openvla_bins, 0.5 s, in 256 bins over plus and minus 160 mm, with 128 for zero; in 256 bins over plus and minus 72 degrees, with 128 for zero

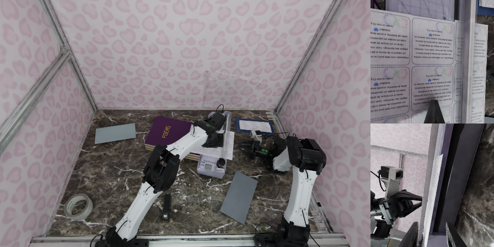R 280 114 997, -93 -27 25, 7 54 84, 36. L 154 106 983, 32 33 89, 94 0 -34, 0. Camera 889, 3 -65 -76

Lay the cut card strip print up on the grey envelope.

104 131 137 122 126 128 80 128 128 128 128 128 128 0
